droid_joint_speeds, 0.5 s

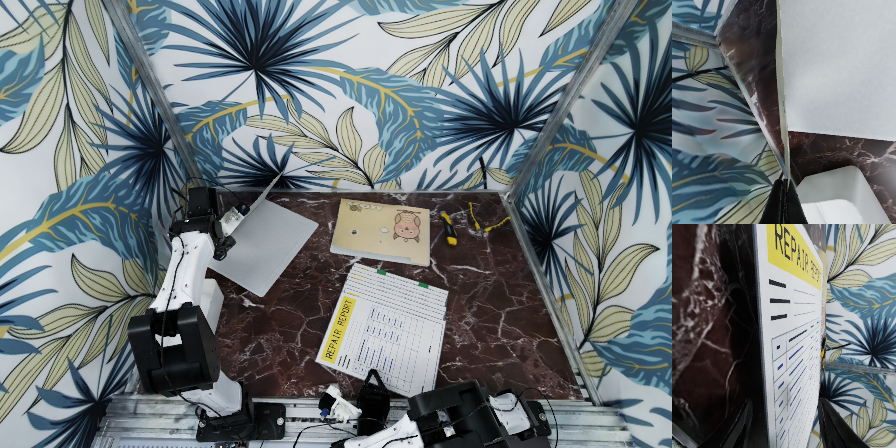R joints 104 129 76 -81 61 53, 76 -1 56, 92 -12 -38, 36 -14 92, 51. L joints 9 91 78 -43 -11 52, 402 403 190, 50 28 -82, -49 -69 -53, 2. Camera -105 79 896, 62 0 -79, -1 -100 -1

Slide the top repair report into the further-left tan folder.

[0.00, 0.00, 0.00, 0.00, 0.00, 0.00, 0.46, 0.00, 0.00, 0.01, 0.00, 0.00, 0.00, 1.00]
